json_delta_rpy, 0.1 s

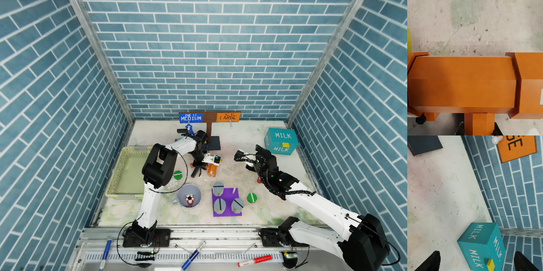R 329 -189 210, 91 0 -42, 39 -35 85, 72. L 355 43 23, -9 -36 -93, -97 25 0, 23. Camera -128 61 883, 64 -1 -77, 0 -100 1

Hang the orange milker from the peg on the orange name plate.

{"right": {"grip": 0.77}, "left": {"position": {"x": 0.1, "y": -0.4, "z": -0.1}, "grip": 0.00}}
